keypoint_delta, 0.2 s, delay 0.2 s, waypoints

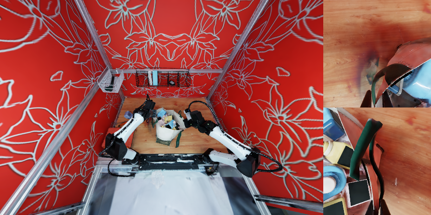R 206 687 421, -35 70 62, 90 8 42, 5. L -86 678 494, 10 79 60, 99 -5 -10, 13. Camera 879, 0 77 64, 100 -1 0

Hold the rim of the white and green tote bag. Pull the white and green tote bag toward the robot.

R502497496502504497492503493 L498501499485502498511501495
